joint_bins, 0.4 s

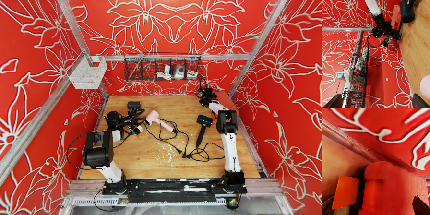R joints 2 151 123 -10 22 -40, 676 -347 47, 74 -37 -56, 18 -69 70, 94. L joints 6 96 38 58 72 89, 369 185 210, 42 -91 -1, -1 0 -100, 85. Camera -137 68 877, 65 0 -76, -1 -100 -1

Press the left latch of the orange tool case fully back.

128 128 126 130 128 127 250 128 128 128 128 128 128 224
